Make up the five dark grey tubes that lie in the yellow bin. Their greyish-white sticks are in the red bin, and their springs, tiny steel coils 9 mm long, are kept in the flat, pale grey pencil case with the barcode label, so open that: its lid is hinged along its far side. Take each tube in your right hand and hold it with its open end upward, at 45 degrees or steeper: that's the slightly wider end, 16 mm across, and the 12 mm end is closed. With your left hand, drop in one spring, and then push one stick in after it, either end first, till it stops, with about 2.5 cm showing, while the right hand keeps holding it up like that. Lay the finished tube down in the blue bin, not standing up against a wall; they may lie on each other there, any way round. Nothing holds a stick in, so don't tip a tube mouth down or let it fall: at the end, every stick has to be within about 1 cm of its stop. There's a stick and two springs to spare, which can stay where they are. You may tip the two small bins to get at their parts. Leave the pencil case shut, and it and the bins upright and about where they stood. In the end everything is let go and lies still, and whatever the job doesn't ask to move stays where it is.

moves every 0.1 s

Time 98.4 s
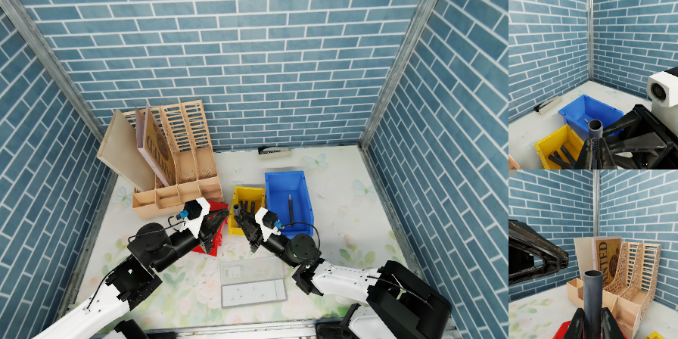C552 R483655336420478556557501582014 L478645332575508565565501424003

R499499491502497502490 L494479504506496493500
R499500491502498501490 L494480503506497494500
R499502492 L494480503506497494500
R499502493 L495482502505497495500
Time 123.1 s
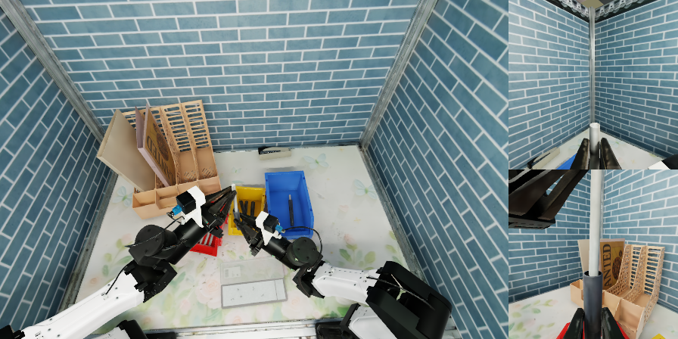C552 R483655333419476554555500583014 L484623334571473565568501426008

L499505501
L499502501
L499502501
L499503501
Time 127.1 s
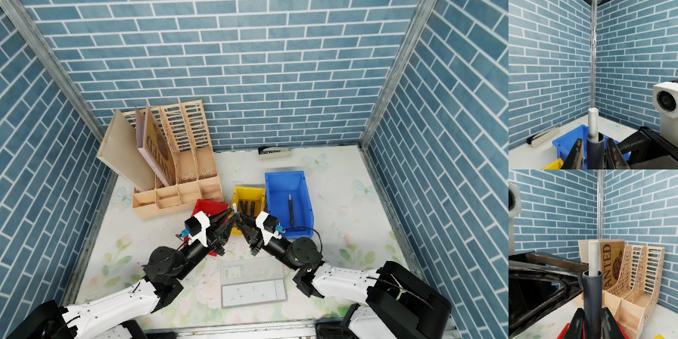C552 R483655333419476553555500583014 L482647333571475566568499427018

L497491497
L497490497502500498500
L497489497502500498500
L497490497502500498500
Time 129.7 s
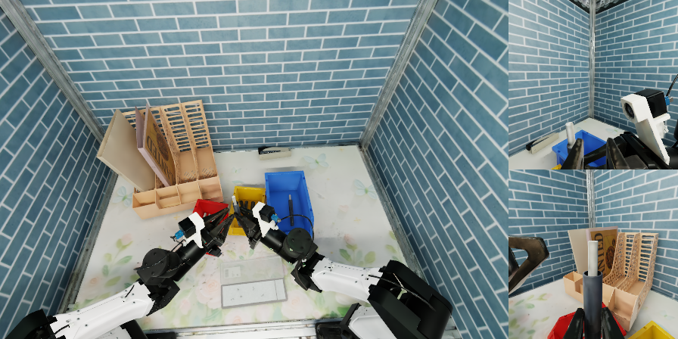C552 R482658341421487560560505580014 L480643331571472565567499426018

R504522531483509492490 L500515497498501508500
R505528533480510490490 L501521496497502510500
R504520529484509493490 L500520496497501510500
R506521530483510492490 L501521496498502511500
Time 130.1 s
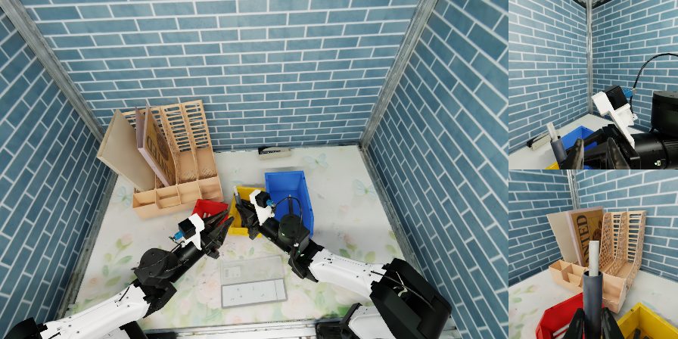C552 R483663349425501567566511574014 L480644330573475564566501425018

R508526531480510490490 L502524496497502513500
R512525534478512489490 L504525496497503515500
R515524533477513488490 L505522495497504515500
R519525527476513487490 L506523495497505516500
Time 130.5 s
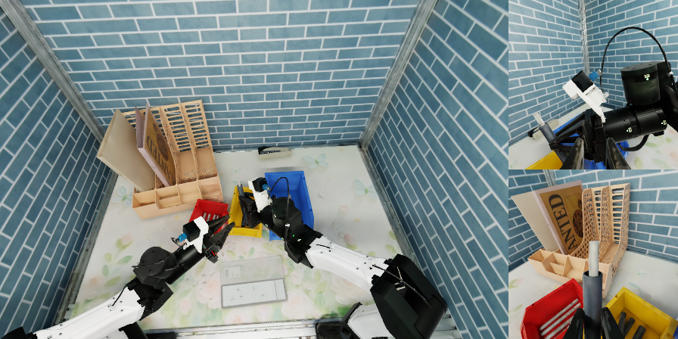C552 R485667359435523572576516563014 L481648328577486562563507423018

R521526523475512486490 L506523495497505516500
R524525518474512486490 L506524493497505517500
R527523515474513486490 L506525492497505517500
R529521509474513486490 L507525491497506517500
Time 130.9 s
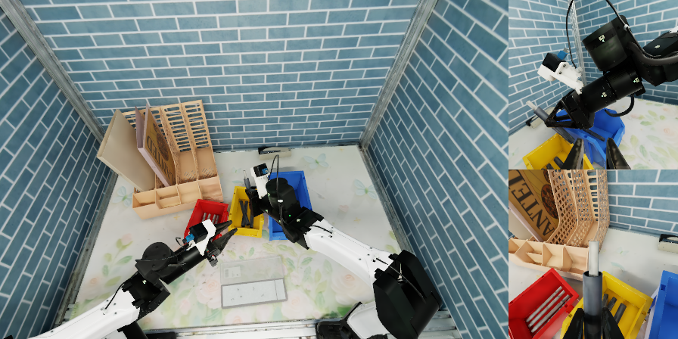C552 R491670366447546572584518551014 L482654326581499559559513420018

R531519506474513486490 L507525490497506517500
R534519502475513485490 L506525490497506517500
R536519499475513485490 L506524489497506517500
R538520494475513485490 L506526490496507517500
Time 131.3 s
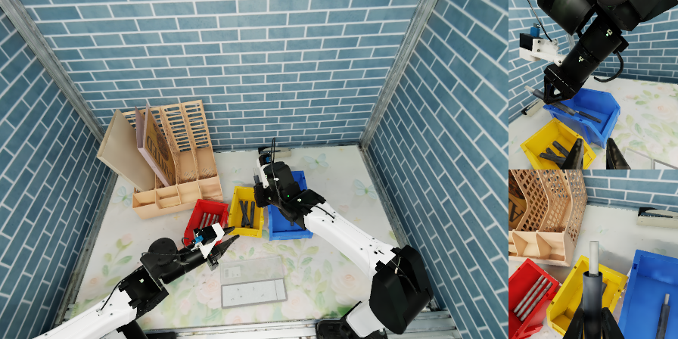C552 R499672369462566565592516537014 L483659324582514555553518417018

R539521492475513486490 L506528491496507517500
R541522490475513486490 L505529491496506517500
R542524488476513486490 L505529490496506517500
R543527487477514486490 L504528489496506517500
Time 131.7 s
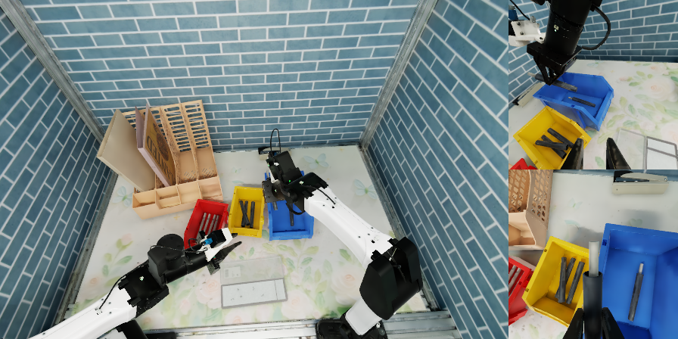C552 R510676369479582553597510523014 L484665322582528550546521414018

R542529485478514486490 L503526490496506517500
R539535485479513487490 L502524492496505516500
R536539485481512487490 L501524493497504515500
R531537487483510489490 L500522494497503514500
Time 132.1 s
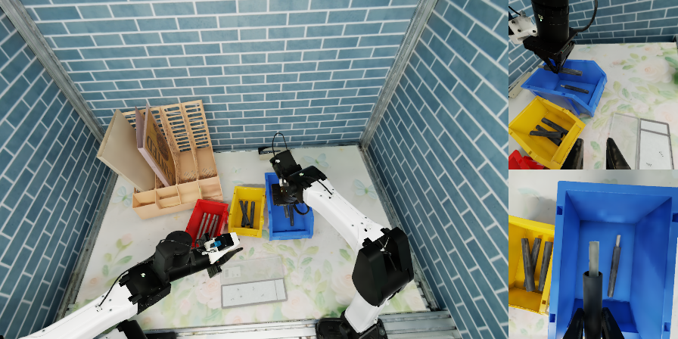C552 R520686366495592538599501510014 L485670319580541545539523411018

R525538498488509491490 L500522494498503513500
R521540507491508493490 L500520495498503513500
R516537511494507494490 L500518496498503512500
R511539515496504496490 L501518495498504512500
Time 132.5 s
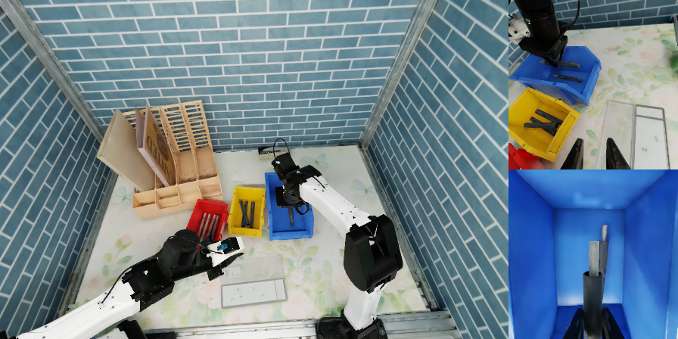C552 R525695368502595531600496504014 L485674318577549542534524409018

R506540518498502498490 L501518494498504512500
R504537517 L500517494498504511500
R505541511 L500519494498504513500
R505543505498499499490 L499520493497504514500
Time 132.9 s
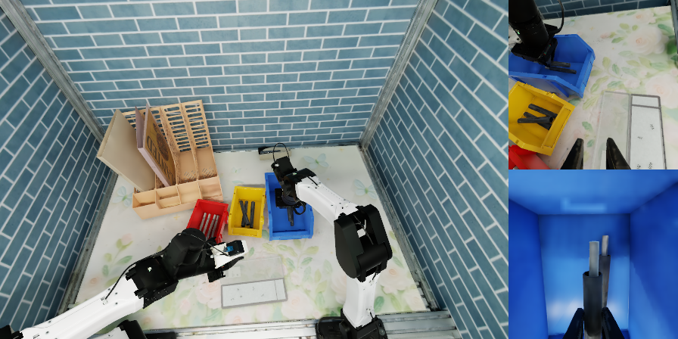C552 R525706373504595530600496502014 L485677317573557538529524407018

R505541499 L500522492497505516500
R504538498497499499490 L499524491497505516500
R503528498 L498525490497505517500
R502519500 L497525490496505517500
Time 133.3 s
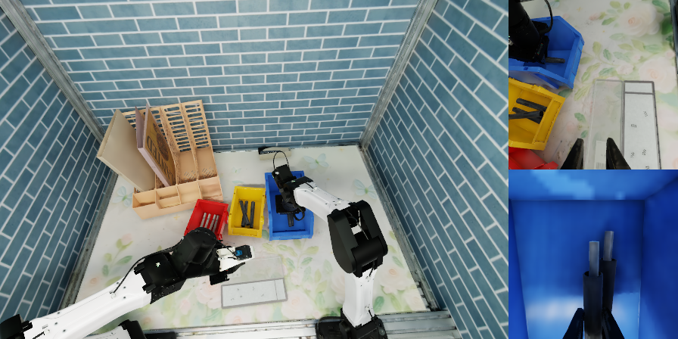C552 R526716373504596528600495503014 L486683314566569531520523405018

R500511499 L497524490496505517500
R498507497499499500490 L496524491497505517500
R499507496498499499514 L496524490497505517500
R500508495498499499510 L495525489497505517500
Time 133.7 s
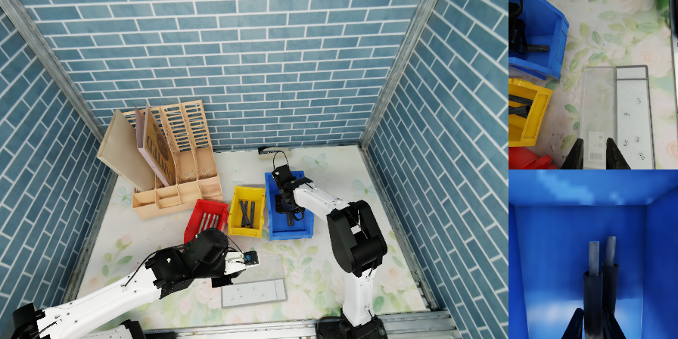C552 R526716374503595530600496503020 L486688311557578525513522403018

R501495495498499499508 L495524489496505517500
R500483495 L494524489496505518500
R501470493 L494523490496505518500
R501457493499500499500 L494523489497506518500
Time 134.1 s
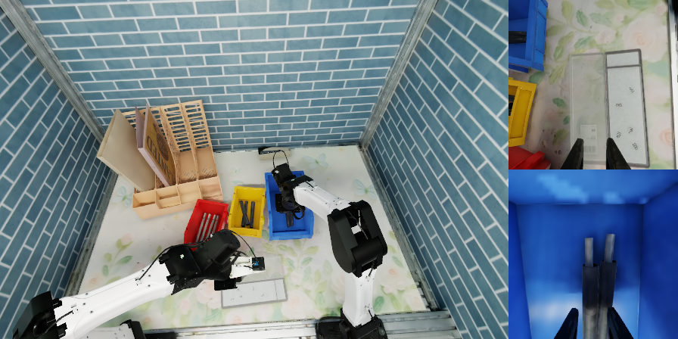C552 R526715373504596528600495503024 L486692309547586520506519402018

R502449488500501499500 L493523489497506517500
R503447482 L492523489497506517500
R503459481 L492519491497504514500
R501463476498501497500 L492518492497504513500
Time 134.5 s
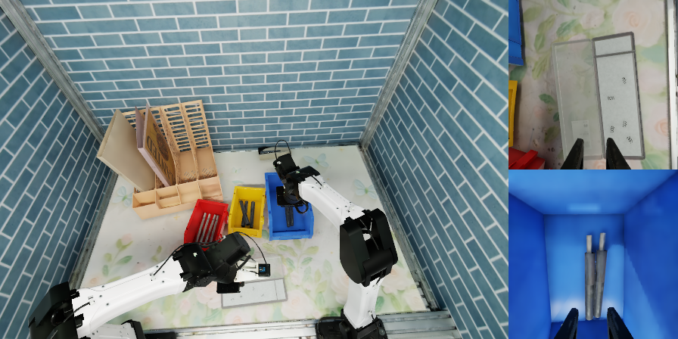C552 R526700371503595530600496502024 L486697306536592515499516401018

R500465472497502497500 L493517491497504513500
R499465471498502498500 L494517491498505513500
R494458476500504500500 L494518490497505514500
R489455481502505501500 L492519490497505515500
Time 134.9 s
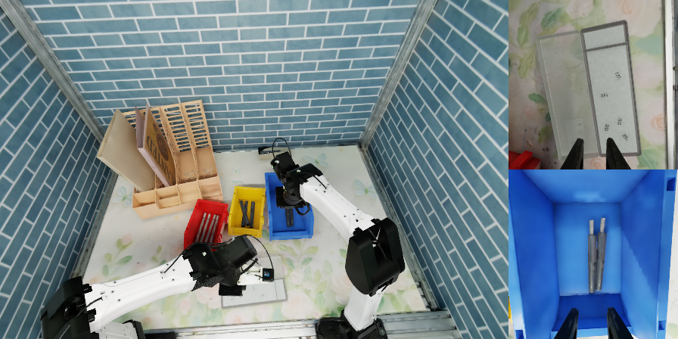C552 R525692365503596529600496502024 L486699304530595512495514401018

R487459486502505501500 L492518492497504514500
R478471488500506500500 L491518491497504514500
R472481490499507499500 L491518490497505514500
R472490492498507499500 L491517491497505513500
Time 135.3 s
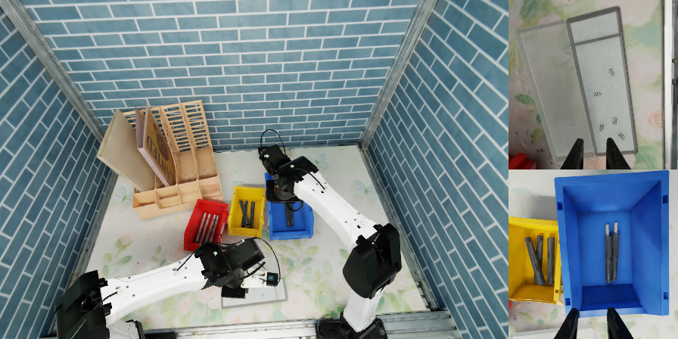C552 R514679363500594534600501498024 L487703303520598508490510401018

R469504493496507498500 L490517490497504513500
R469511494496507498500 L489517490497504514500
R465510496497507498500 L490517490497504514500
R464514498498507499500 L489517491497504513500
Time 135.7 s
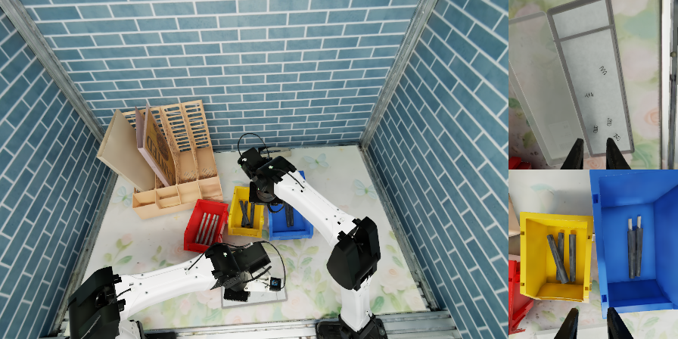C552 R502681362500595532600502495024 L487706301512599505486507401018

R466519500499507500500 L488516491497503512500
R470524501499507500500 L487514492498503511500
R477528501498506498500 L489512493498503510500
R482526502499505498500 L490511494498503509500
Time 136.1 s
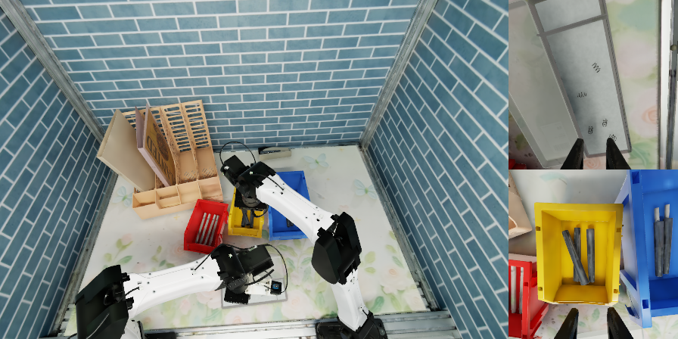C552 R493687361500596530600503491024 L486708300508600504485505401018

R487524501499504498500 L491510495498502508500
R491520501500503497500 L491510495498502508500
R493519500500502497500 L491509495498502507500
R495519498499501496500 L491509495498502507500
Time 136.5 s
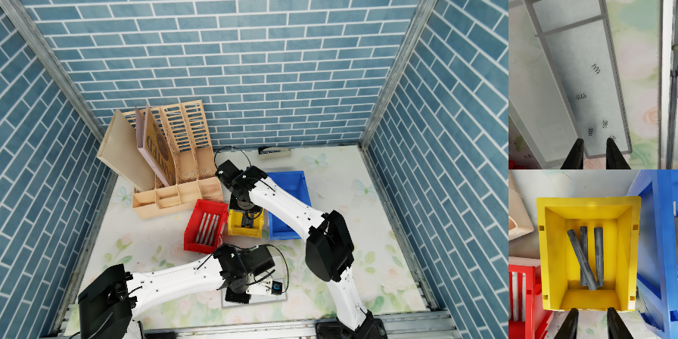C552 R488692362500596529599503488024 L486708300507600504484505401018

R498517498498501496500 L491509495498502507500
R499518497498501495500 L491509495498502507500
R500518497498501495500 L492508496499502506500
R499518497498501496500 L494504497500502504500
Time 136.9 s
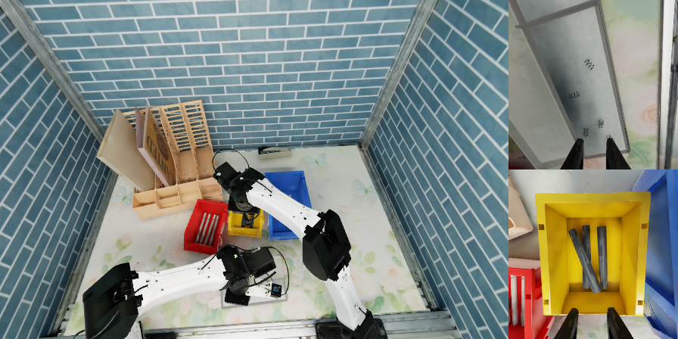C552 R487695362500596529599503488024 L484710299502600502483503402018

R498518497498501496500 L497501498
R500517496498500495500 L498501499
R501516496498500495500
R502513495498500495500
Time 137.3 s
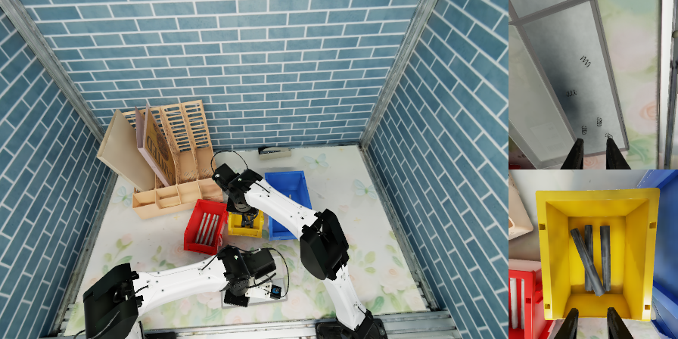C552 R486697362500596529599503488024 L484710298501600503481503402018

R503511496498500496500
R503511496498500495500
R503511496498500495500
R503510496498500496500
R503506496499500497500
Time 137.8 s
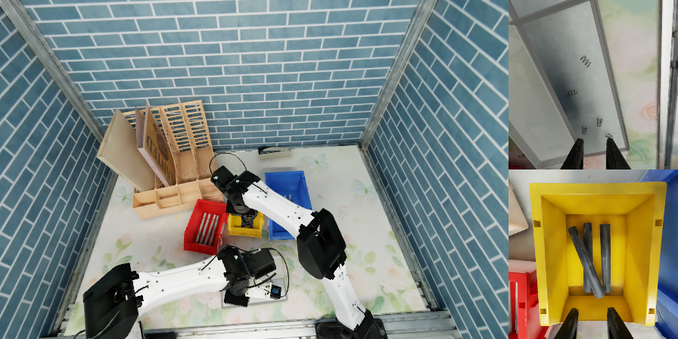C552 R486699362503596528599501488024 L484710298501600503481503402018

R504502497
R503500498
R502498499
R500497499
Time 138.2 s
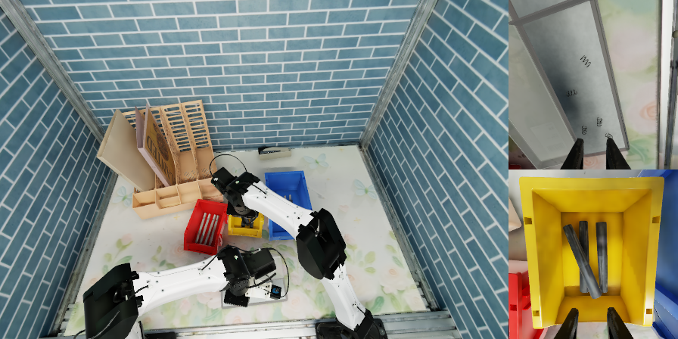C552 R487700361505596527599499488024 L484710298501600503481503402018

R500497500
R500497500
R500498500
R500498500
R500498500
R500497500
R499497500
R500497500
R500497500
R500497500
R499497500
R499497500
R499497500
R500497500
R499497500
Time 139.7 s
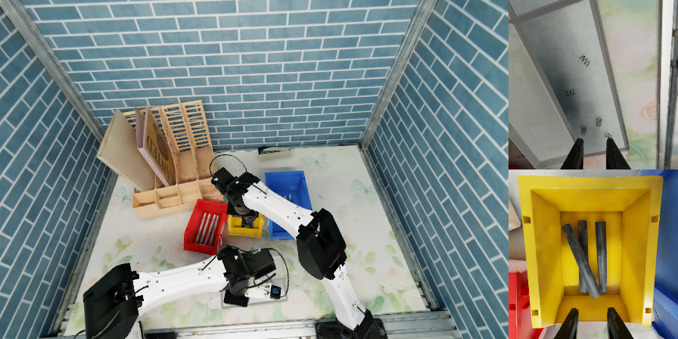C552 R487700361504596528599499488024 L484710298500600502481502402018

hold
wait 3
R500502503499497500500 L500504499
R500503505498493501500 L500508499500500499500
R498506507498486501500 L499513498
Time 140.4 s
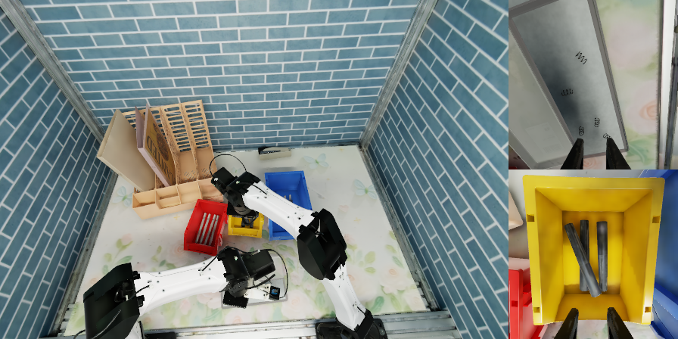C552 R486700361504596527600499491024 L483712298499600502481502402018

R496509510497480501500 L499514497
R493508514499477502500 L501511498
R491508518500476502500 L503508499500501498500
R492516516500478501505 L505503500
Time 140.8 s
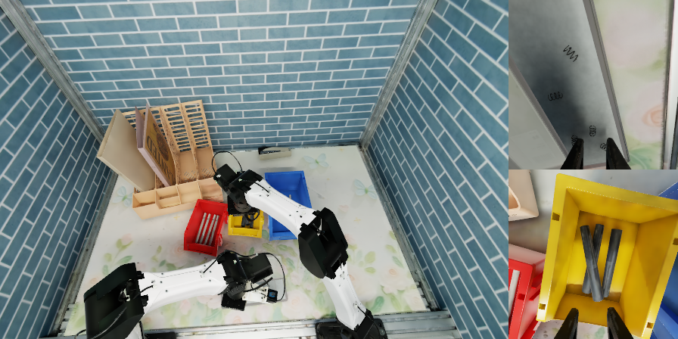C552 R485699363497596527599500511025 L481716297499600502481502402018

R494524513499481500505 L505501500
R496526510498487499500 L504500500
R499531507497492498500 L503499499
R500533505496495498500 L502499499
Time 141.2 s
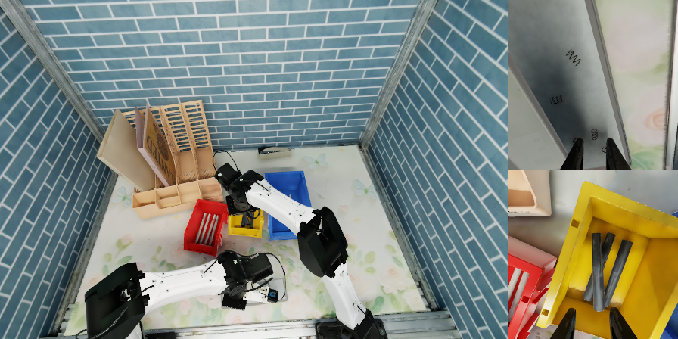C552 R483701365494596527597500523028 L482716297500600502481502402018

R501533504496497499500 L502499499
R502532504497498499500 L502499499
R502530505497499499500 L502499499
R502528505497499500500 L502499499
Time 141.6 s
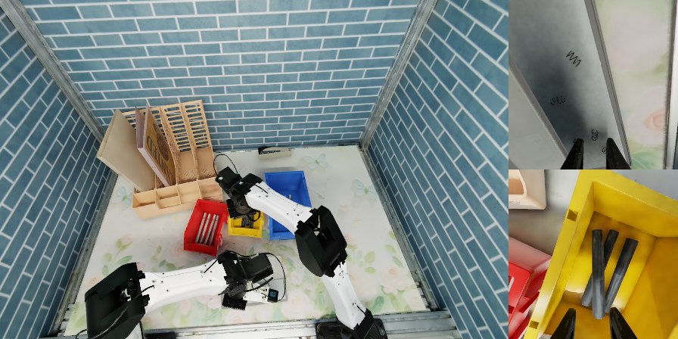C552 R483705364494596526597499525028 L482716297500600502481502402018

R501527505
R502528504497499499500
R502524504497499499500
R502521504497499499500
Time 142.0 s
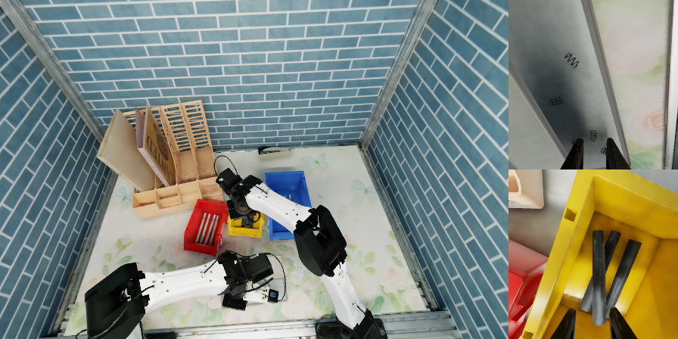C552 R483707364494596526597499525028 L482716297500600502481502402018

R502521504497500499500
R502521503497500499500
R502521503497500499500
R502521503497500499500
R503518502497500499500
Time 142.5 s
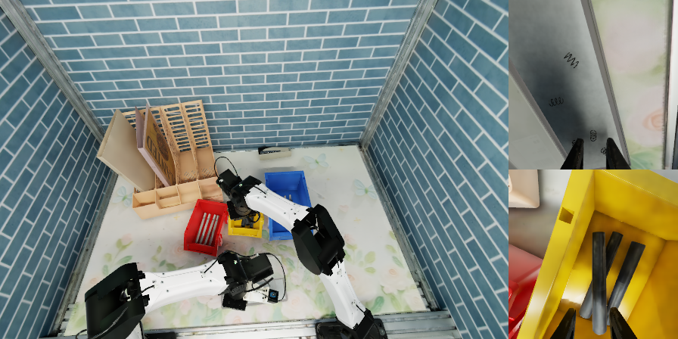C552 R484711365495597525597499525028 L482716297500600502481502402018

R502511501
R500502501
R498498501
R499498500
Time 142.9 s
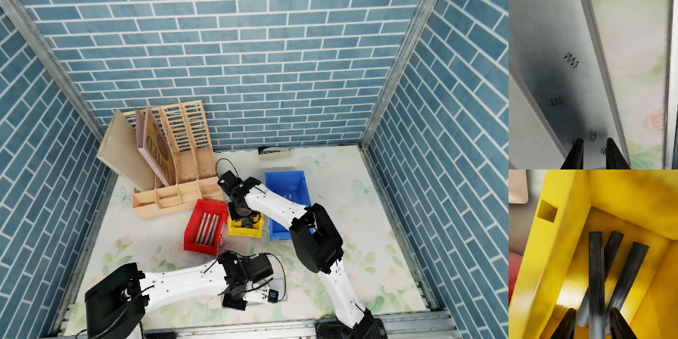C552 R484713365495597524597499525028 L482716297500600502481502402018

R499498500
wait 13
R501493502501500501500 L500503500
R502488503502500502500 L501505500
R501494502501500501500 L500508500
R501498501 L498509500
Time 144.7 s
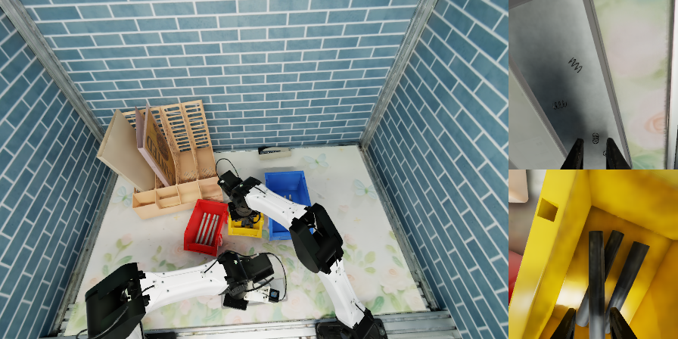C552 R484713365495597523597499525028 L483716297502600502481503402018

R501500501500500500500 L497510499
R501503501 L495509498
R501505502 L494508498499499503500
R500506502501500501500 L492508497499499503500
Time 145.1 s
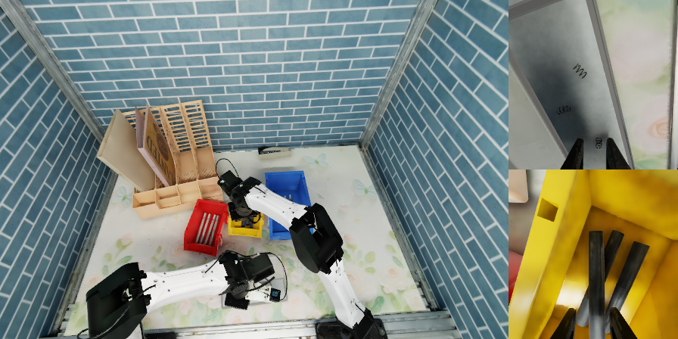C552 R484713365495597524597499525028 L484717298503600503481503402018

R501509502 L492508497499500503500
R502512501 L493507497499500503500
R502512500499500500500 L493506498
R502508501 L495504499499500502487
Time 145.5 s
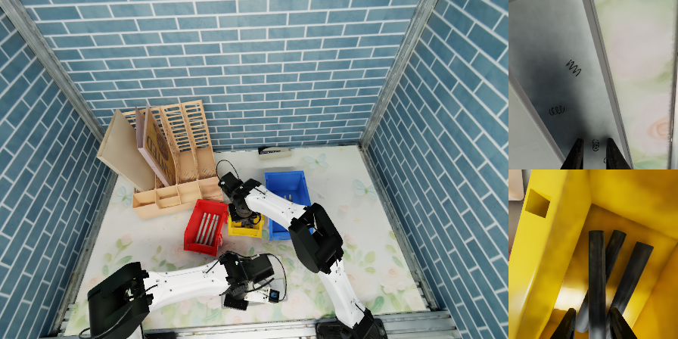C552 R484715365495597524597499525028 L483718297501600502481502402014

R501506501 L497502499500500501487
R501506501 L499501500500499501495
R501506501
R501506501500500500478
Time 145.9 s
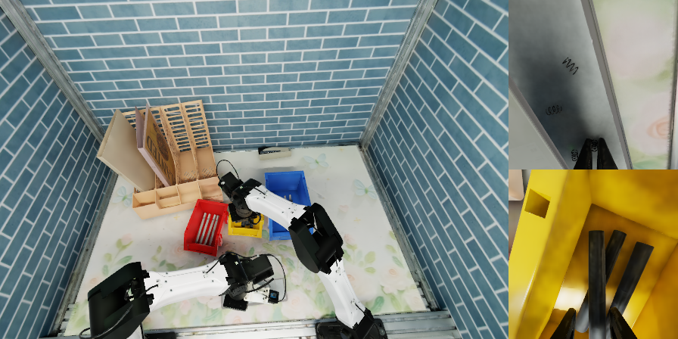C552 R484715365495597524597499525023 L483718297501600502481502402003

R501506501500500500478
R502506501500500500489
R502506500499500500493
R502506499499500499493
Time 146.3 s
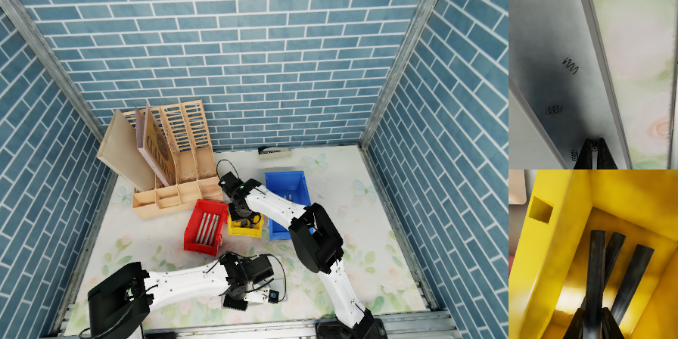C552 R484715366494597524597500525014 L483718297501600502481502402003

R502506498499500499493
R503506498
R502505498
R502505498
R503505498
R502505499
R502505498
R502505498
R502505499
R501504500500500499509
R499502502500500500500
R498501503
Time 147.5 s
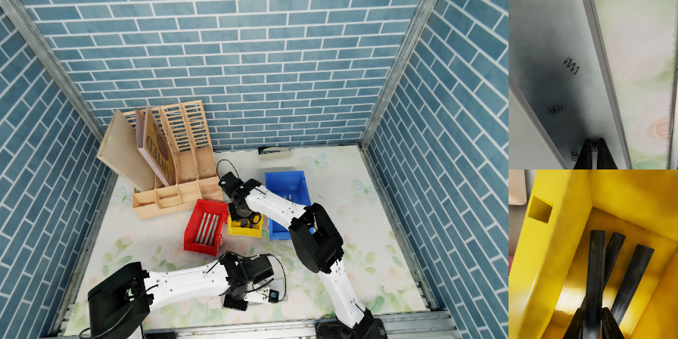C552 R484715366494597525597500526014 L483718297501600502482502402003

R496501504501500501500
R498503502500500500500
R500505501
R502507499499500499500
R502508498
R502507498
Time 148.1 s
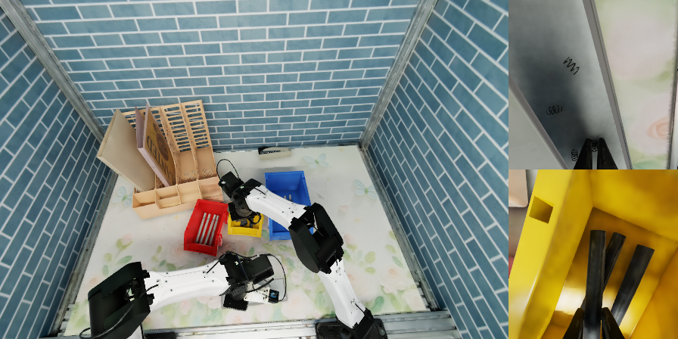C552 R484715366493597525597500526014 L483718297500600502482502402003

R502507498
R502507498
R502508498
R502507498
R502508498
R502507498
R502507498
R502507498
R502507498
R502507498498500498514
R501507498498500498506
R501507497
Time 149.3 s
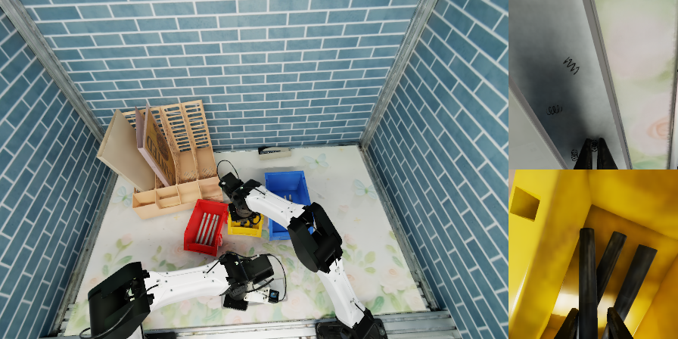C552 R484717366494597524597499525022 L483718297500600502482502402003

R500501498
R500495499
R499494499
R499494500
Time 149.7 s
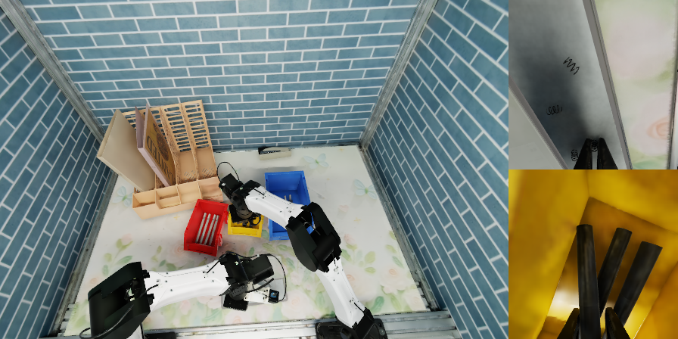C552 R485718365496597522597498525020 L483718297500600502482502402003

R498494501
R498494502
R498494502
R498494503
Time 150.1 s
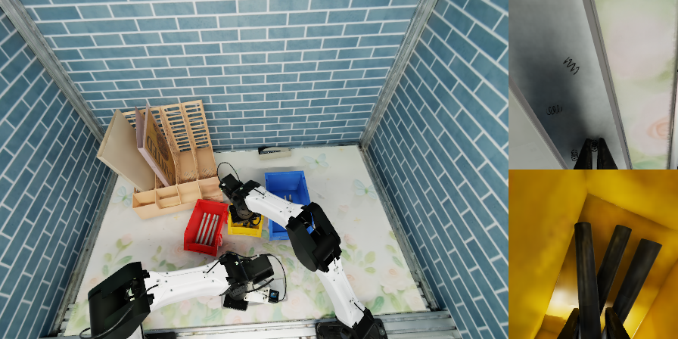C552 R485718365496598522597498526020 L483718297500600502482502402003

R498494503
R498494503
R498495502
R499496502
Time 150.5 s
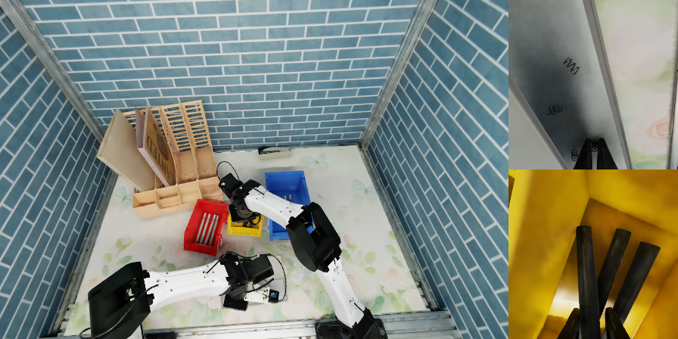C552 R484718365495597523597499525020 L483718297500600502482502402003

R500497501
R500497501
R500497501
R500497501
R500498501
R500498500
hold
R500498500
R500498500
hold
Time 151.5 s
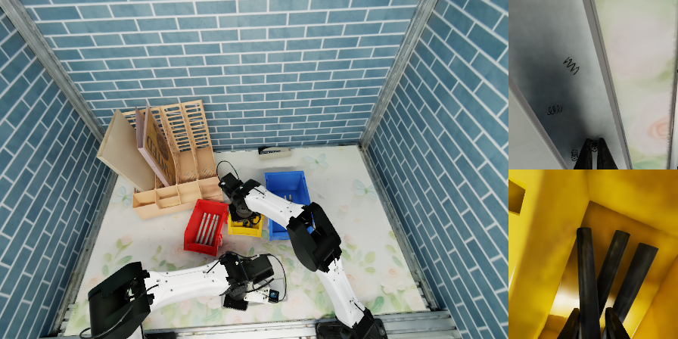C552 R484717366495597523597499525020 L483718297500600502482502402003

hold
hold
hold
hold
R501501500500500500486
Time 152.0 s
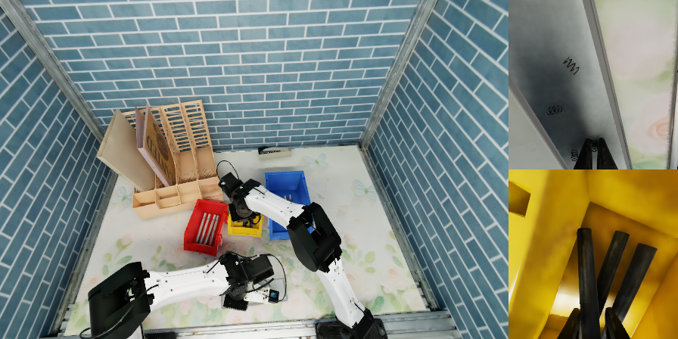C552 R484717366495597523597499525017 L483718297500600502482502402003

R501501500500500500486
R500501500500500500492
R500501499500500500493
R500501500500500500493
hold
R502486500501500501490 L501488501501501498500
